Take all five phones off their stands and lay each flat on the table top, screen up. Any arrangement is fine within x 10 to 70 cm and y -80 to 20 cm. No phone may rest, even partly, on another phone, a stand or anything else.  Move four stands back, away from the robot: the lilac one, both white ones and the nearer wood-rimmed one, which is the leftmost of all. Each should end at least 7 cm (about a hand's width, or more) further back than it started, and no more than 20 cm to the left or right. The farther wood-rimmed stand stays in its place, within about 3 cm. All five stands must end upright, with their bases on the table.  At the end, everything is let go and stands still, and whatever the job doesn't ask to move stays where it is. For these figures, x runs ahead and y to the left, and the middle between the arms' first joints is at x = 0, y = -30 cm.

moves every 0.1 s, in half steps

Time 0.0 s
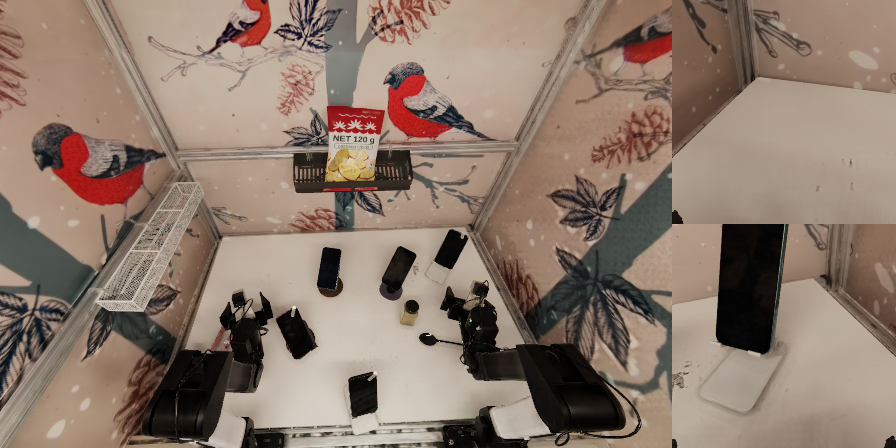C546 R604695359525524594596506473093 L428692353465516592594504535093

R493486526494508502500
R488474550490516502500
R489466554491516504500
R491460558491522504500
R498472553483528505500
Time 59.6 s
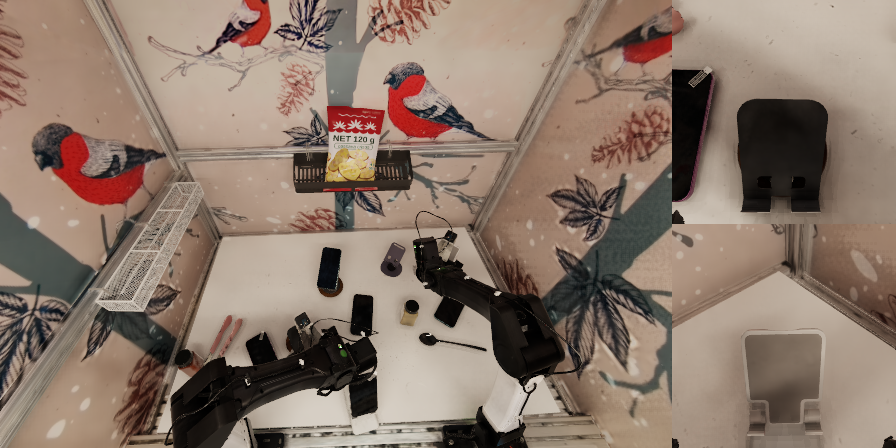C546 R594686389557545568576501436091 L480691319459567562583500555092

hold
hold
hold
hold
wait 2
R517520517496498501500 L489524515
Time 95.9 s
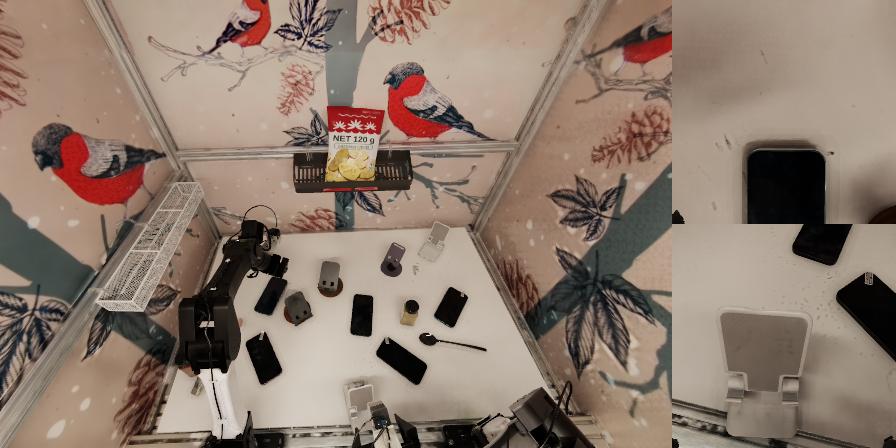C546 R523688271484564575597495524091 L445695384514590541595500468092

R480482497519506514500
R477484496519504514500
R480484499516502513500
R488482503515500511500
R489482504513500510500
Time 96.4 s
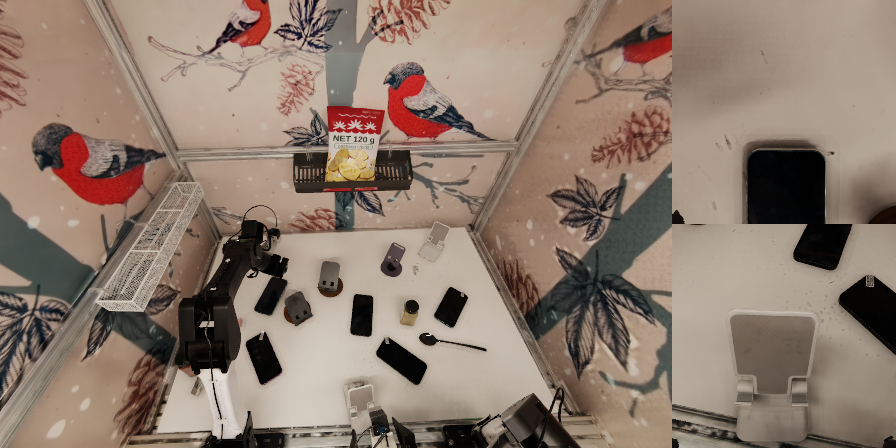C546 R521688270485560578598497521091 L445695384514590541595500468092

R489482504512500508500
R489484504511498506500
R489484504511498506500
R491486504510498504500
R494490502508498503500
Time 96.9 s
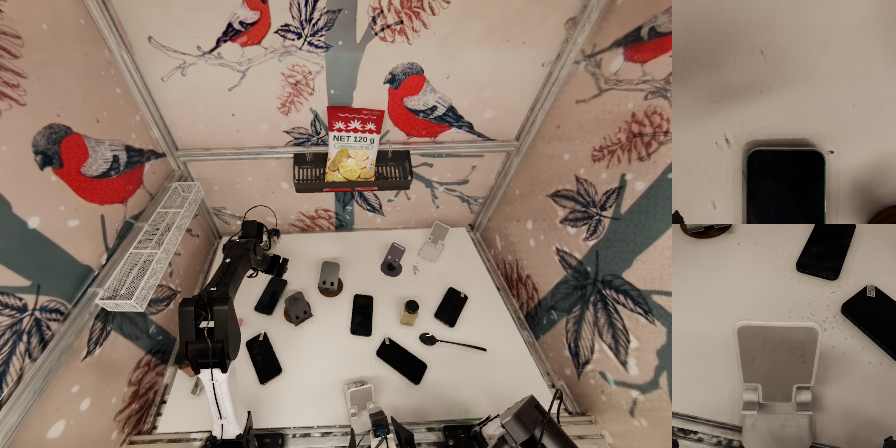C546 R520687271483557580598499522091 L445695384514590541595500468092

R496494501
hold
hold
hold
hold
R496526517508502503500
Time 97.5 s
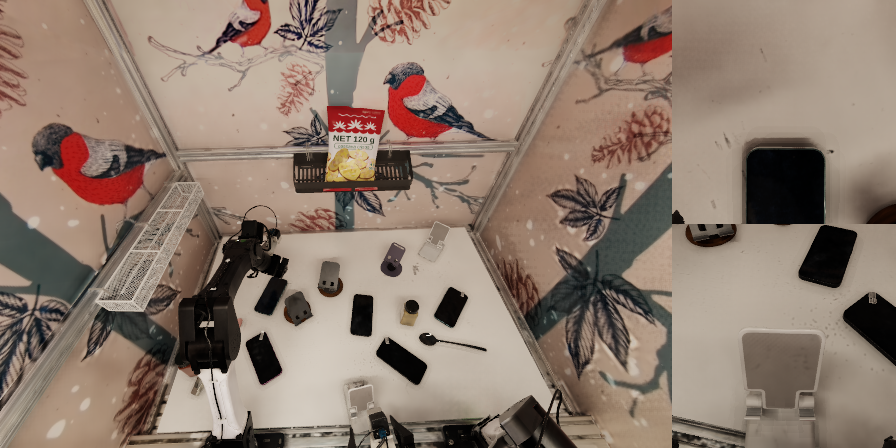C546 R519686271482555582597499522092 L445695384514590540595500468092

R492548533516504507500
R488566555518504508500
R483566561516504508500
R478546548510502513500
R472530537505498513500
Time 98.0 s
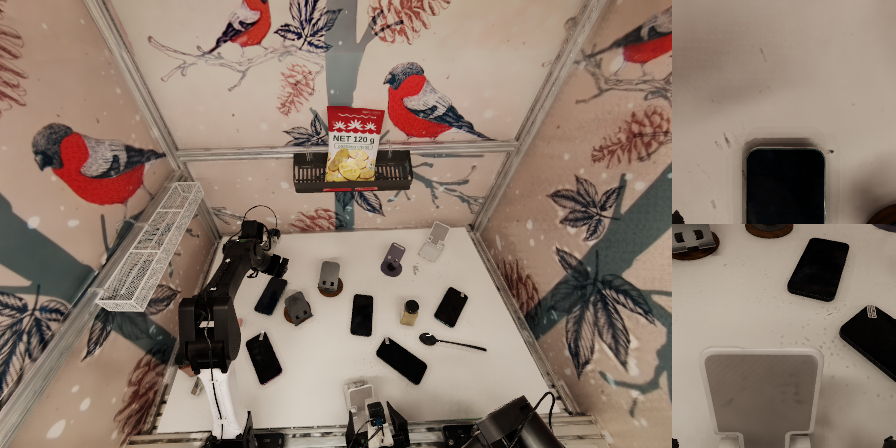C546 R519696280484547587598498519092 L445695384514590540595500468092

R474524532502496510500
R479524532502496506500
R483516528
R485510521
R486508519498498505500
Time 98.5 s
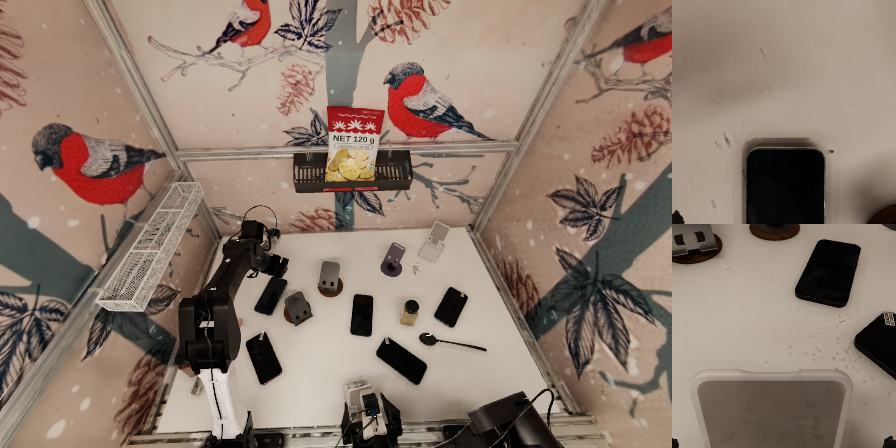C546 R517700285483545588598499520092 L445695384514590540595500468092

R489508520498498505500
R489506520498498505500
R493502514499498507500
R490500513499498507500
R491498515499498509500
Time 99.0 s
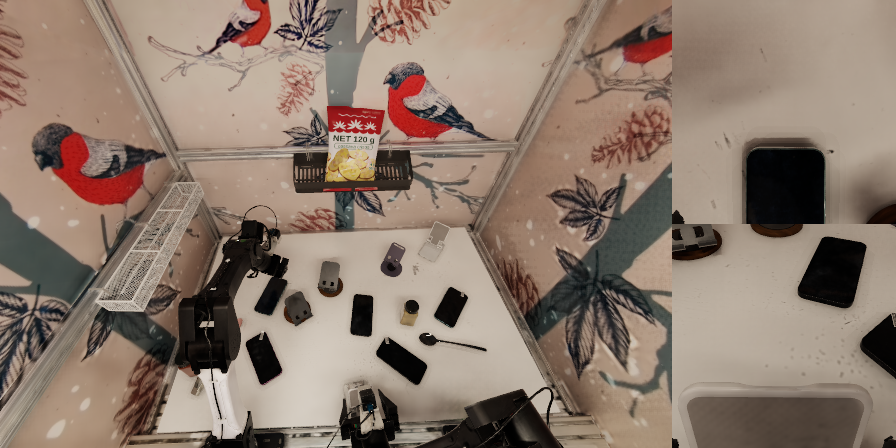C546 R516702288483546587598498520092 L445695384514590540595500468092

R493496514499500507500
R494494511499500507500
R493490505499500509500
R495490504499500509500
R495490504499500509500
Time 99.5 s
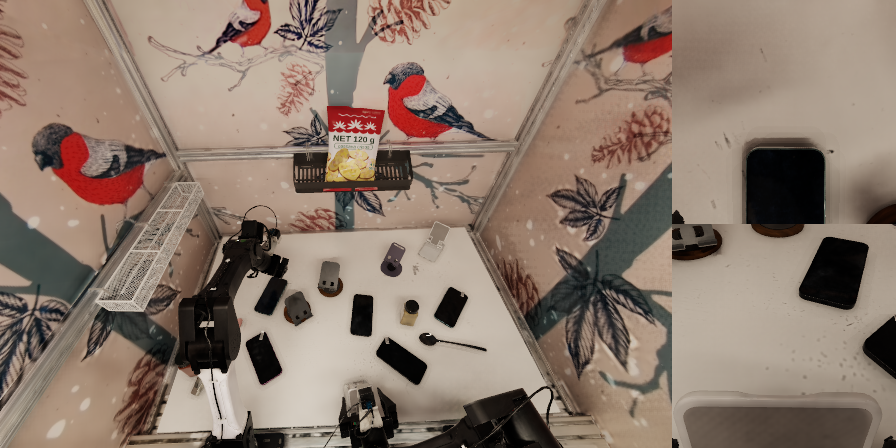C546 R516703289483545587598498521092 L445695384514590540595500468092

R495492504499500509500
R497492503499500507500
R499494503
hold
hold
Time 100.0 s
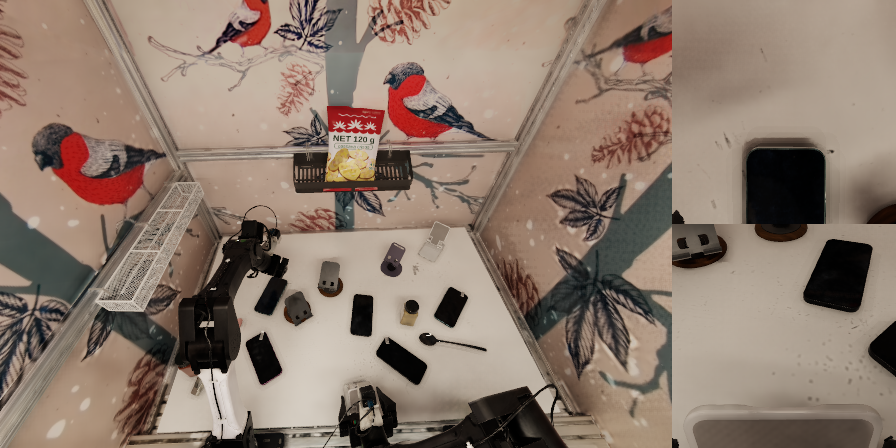C546 R515701289481545587598502521092 L445695384514590540595500468092

hold
hold
R500502500500500500460
R500502500500500500460
R500502500500500500478
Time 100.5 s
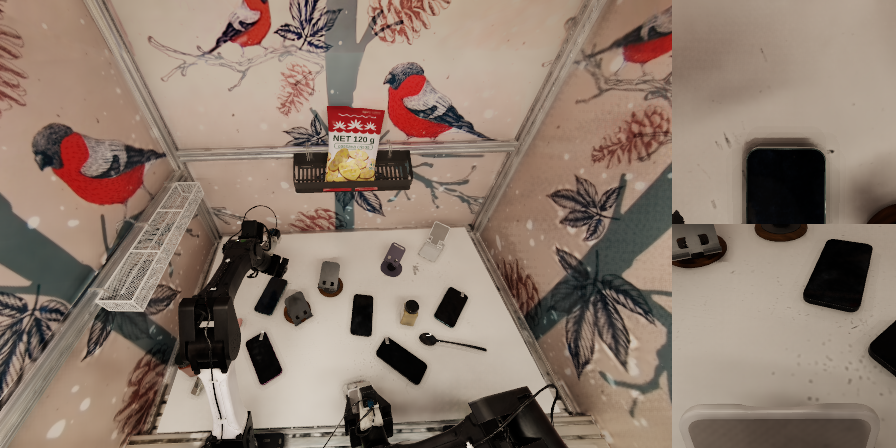C546 R515701289481545587598502521066 L445695384514590540595500468092

R500500500500500500486
R500500500500500500486
R500500500500500500486
R500494500
R500486500
R500474500
R500462500
R500464500
R496470500
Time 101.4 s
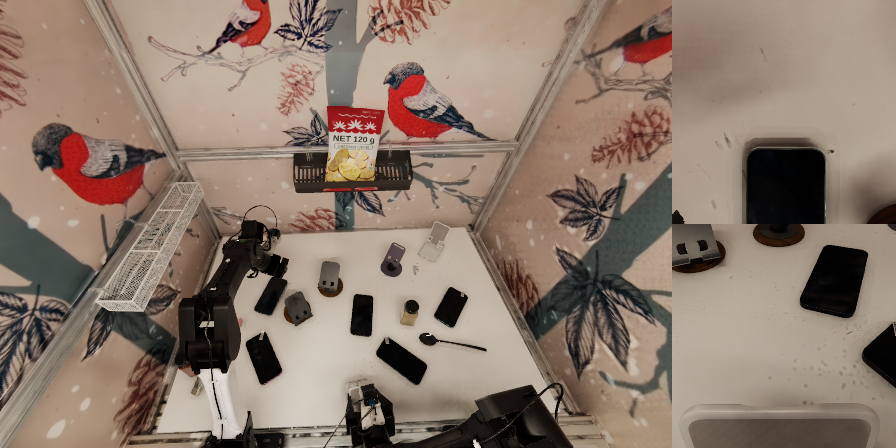C546 R516699289481545587598501521066 L445695384514590540595500468092

R493480499
R493484499
R493486499
R492486497
R493488499
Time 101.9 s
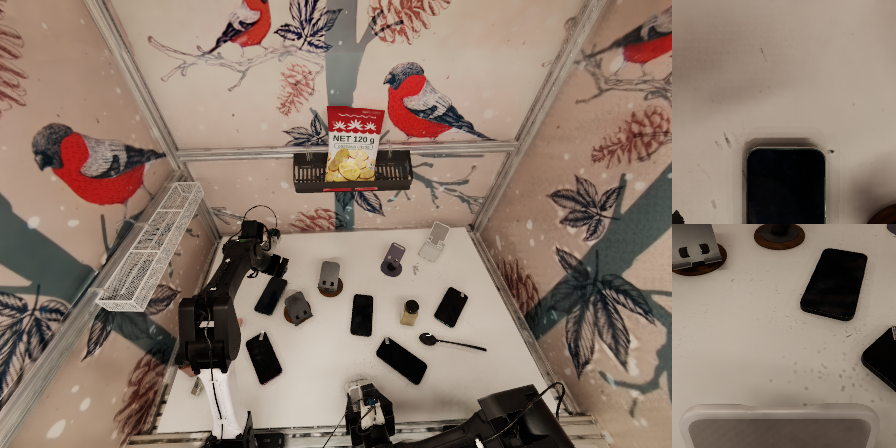C546 R515697289481545587598501521066 L445695384514590540595500468092

R496492500
R498496501
R500498500
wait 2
R497498520
R496498543
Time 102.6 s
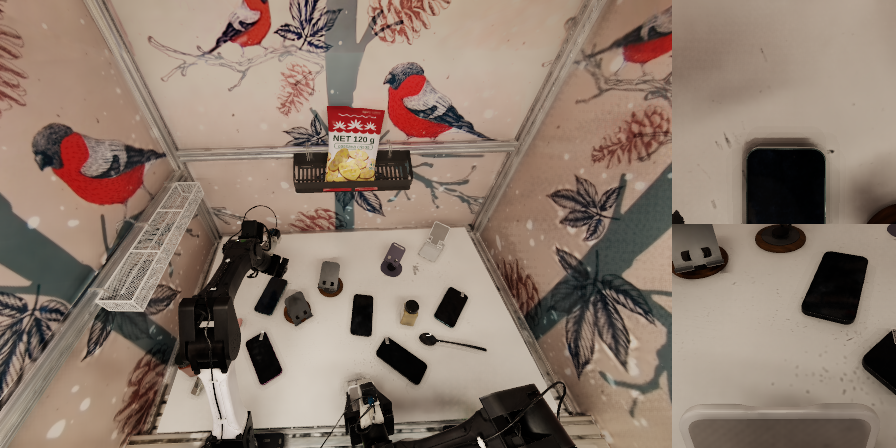C546 R515696291481545587598502520066 L445695384514590540595500468092

R495500569
R496506581
R492510555
R482510546498492501490
R474512538497490503490
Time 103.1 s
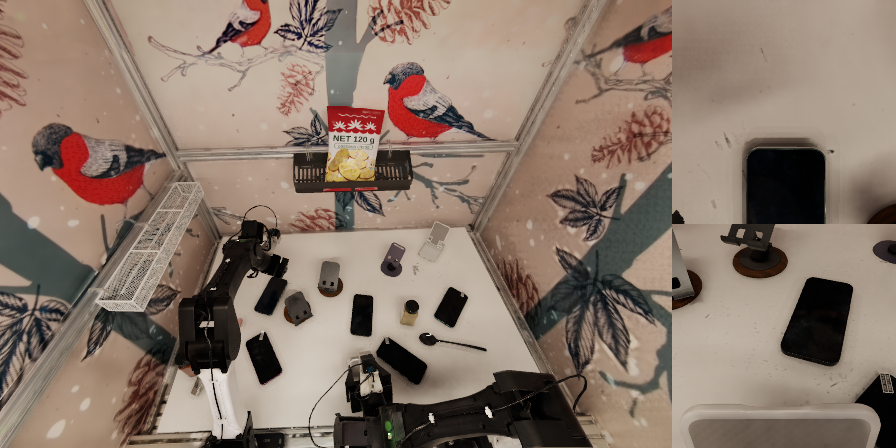C546 R517695305485544588599499517066 L445695384514590540595500468092

R479514543496492506490
R482516540496492506490
R479516528497492508490
R478516520497492508490
R477514513497492508490
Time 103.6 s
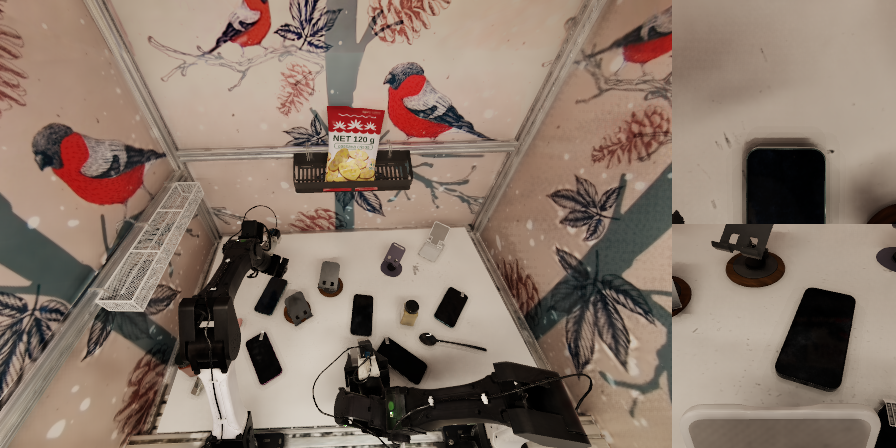C546 R517696313485544588598498518066 L445695384514590540595500468092

R481520506497492508490
R484526502497494508490
R486532497497494508490
R486532497497494508490
R486536497496496506490
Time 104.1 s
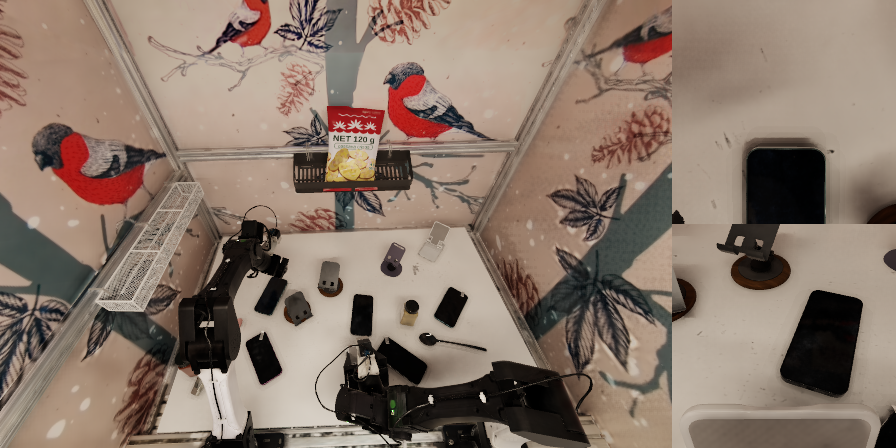C546 R516697314483544588598499519066 L445695384514590540595500468092

R486532497495496504490
R488530496495496504490
R488524496494496507490
R488522496496496506490
R490524496496496506490
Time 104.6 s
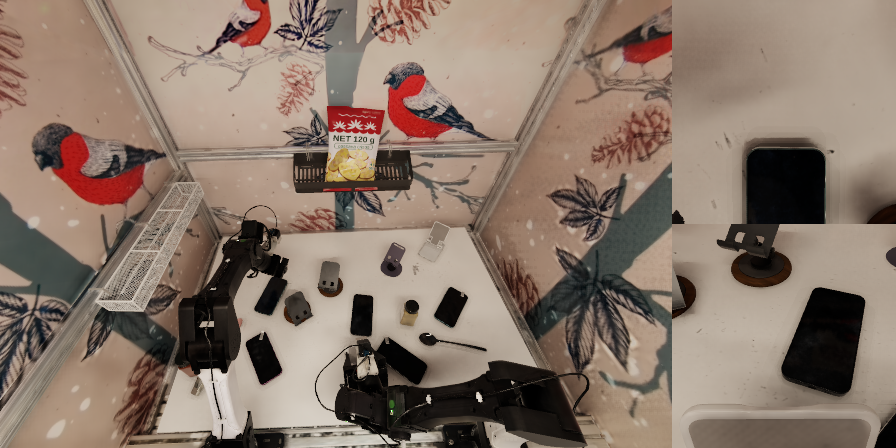C546 R516698314483544588598499519066 L445695384514590540595500468092

R490524496495496504490
R490520496495496504490
R490512497
R493504499
R496500500
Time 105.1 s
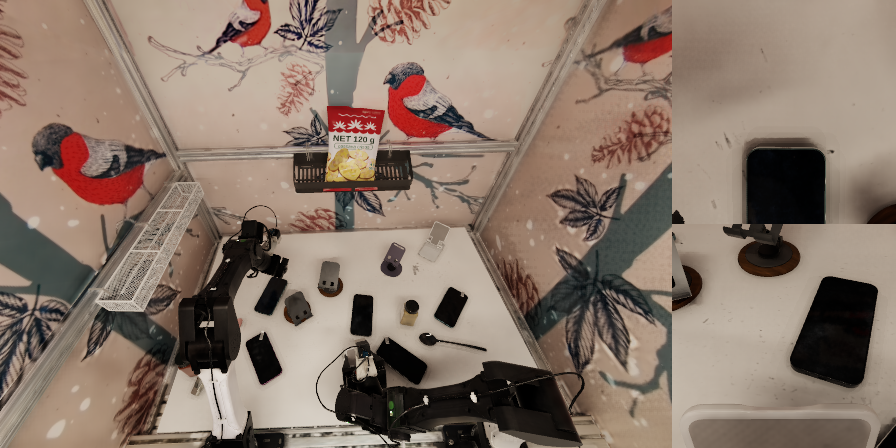C546 R514701314480545587598502521066 L445695384514590540595500468092

hold
hold
hold
hold
R502500499500502500527
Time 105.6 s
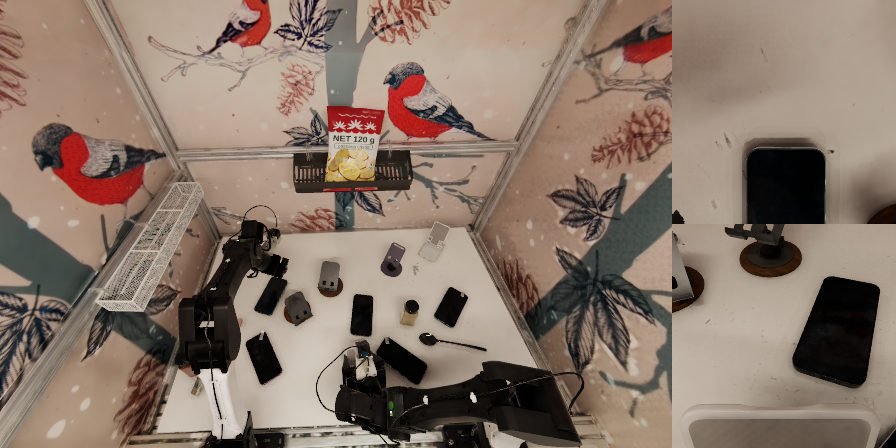C546 R514701314480545587598502521069 L445695384514590540595500468092

R502500499500502500527
R502500499500502500520
hold
hold
hold
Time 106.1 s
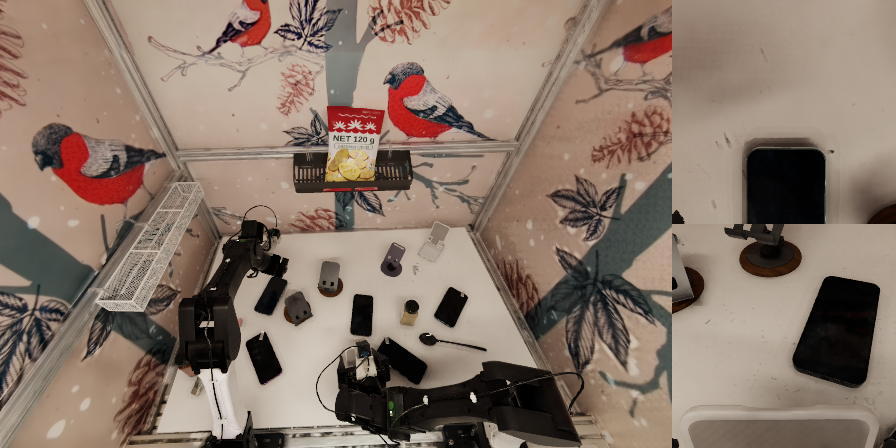C546 R514701314480545587598503521091 L445695384514590540595500468092

R503488492
R506476483
R510454470
R511434457
R520410449
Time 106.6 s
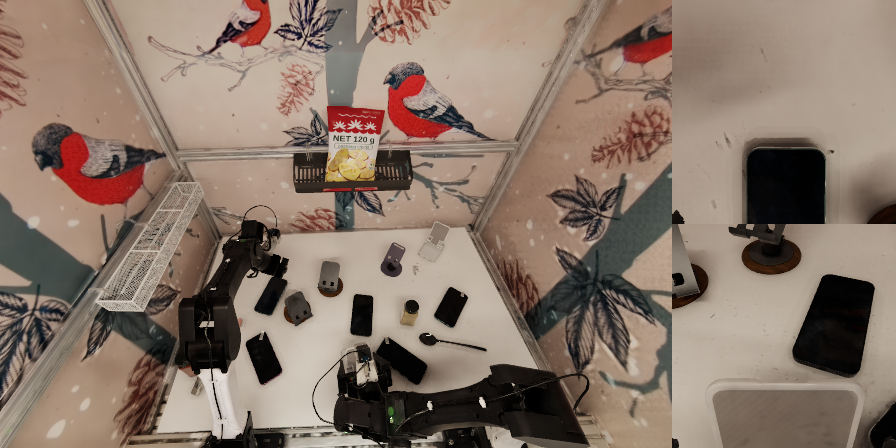C546 R514697309480546586598502521091 L445695384514590540595500468092

R530400445
R534418450503502497500
R537442457503504492500
R536458466504504488500
R529458471504504490500
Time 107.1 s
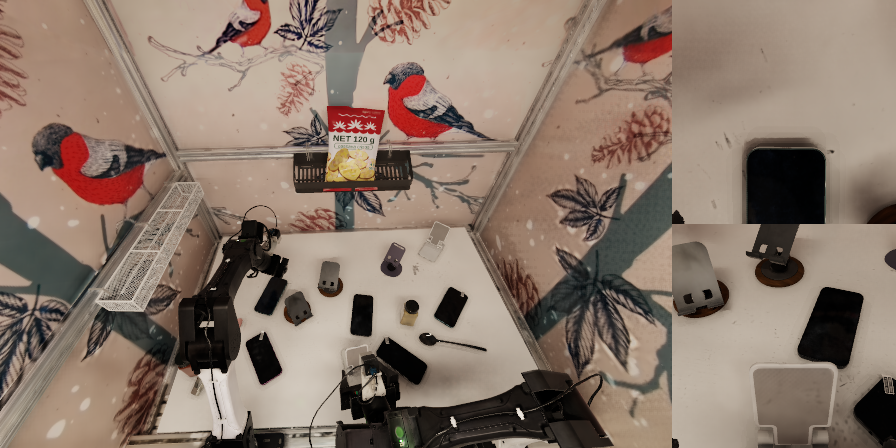C546 R516683299479546586598503522091 L445695384514590540595500468092

R523466482503504492500
R519478493504504494500
R520492501503502492500
R515496500504500494500
R509494501504500494500
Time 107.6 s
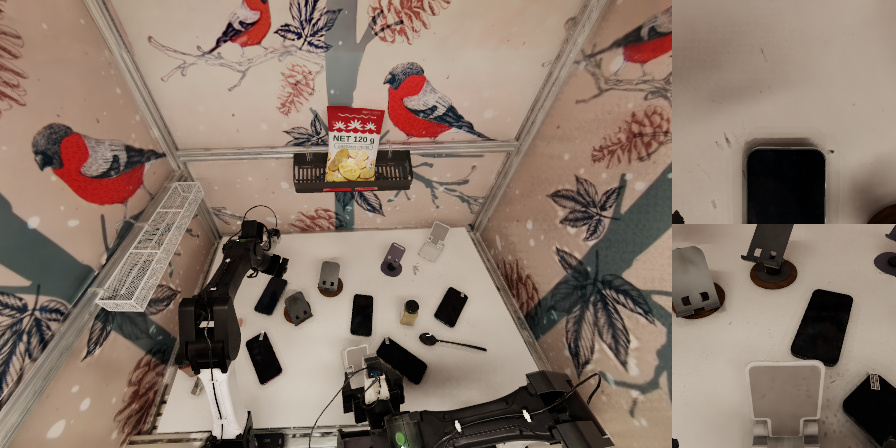C546 R517681297481546587598502520091 L445695384514590540595500468092

R509494501
R506494500
R502494499
R499496498
R498496501
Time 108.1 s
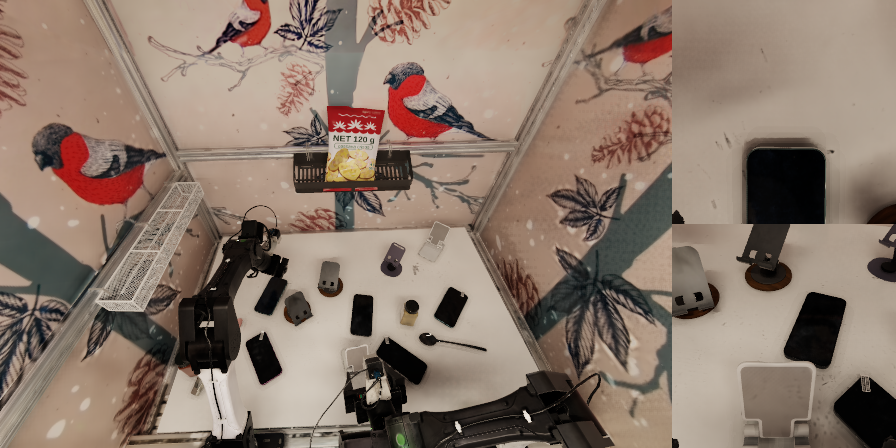C546 R518680297483546587598499520091 L445695384514590540595500468092

hold
hold
hold
hold
hold
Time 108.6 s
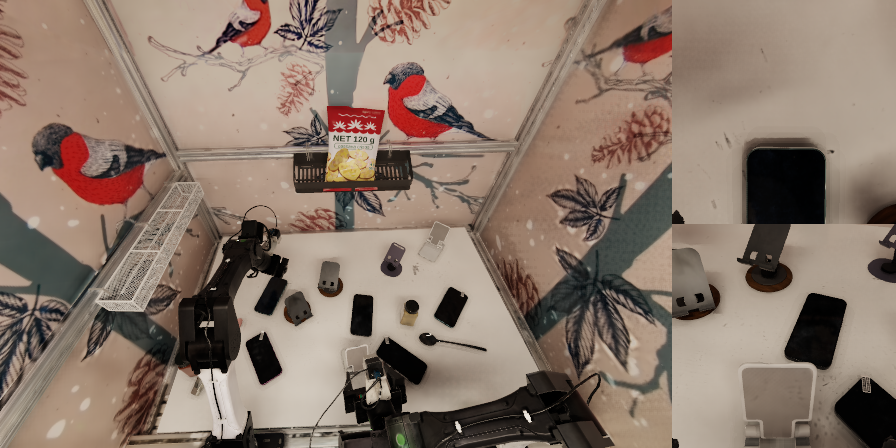C546 R518680297482545587598499520091 L445695384514590540595500468092

hold
hold
hold
hold
hold
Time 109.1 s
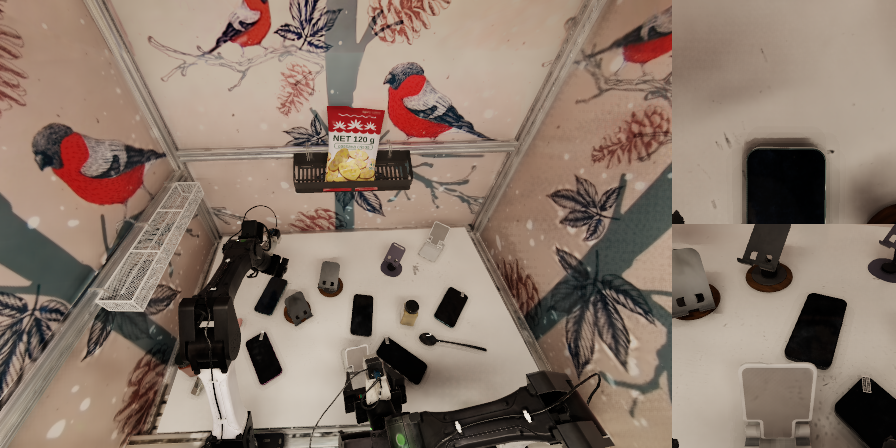C546 R518680297482545587598499520091 L445695384514590540595500468092

hold
hold
hold
hold
hold
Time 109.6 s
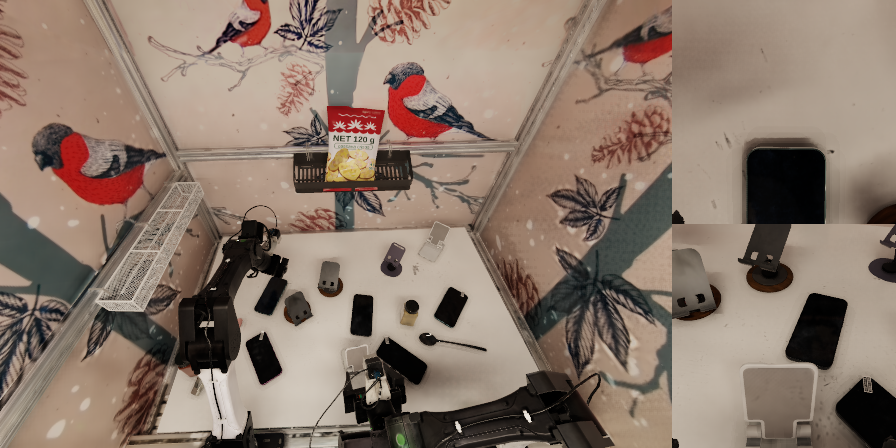C546 R518680297482545587598500520091 L445695384514590540595500468092

done
